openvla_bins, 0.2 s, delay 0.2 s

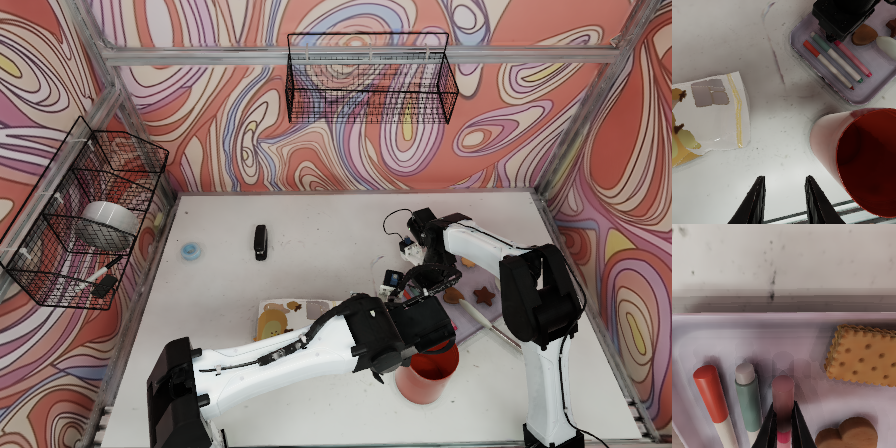R 229 169 987, 1 64 76, 86 -40 32, 11. L 83 204 721, 9 16 98, 97 20 -12, 30. Camera 890, -1 -64 -77

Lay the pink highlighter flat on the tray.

128 128 128 128 128 128 24 133 131 129 127 127 127 81
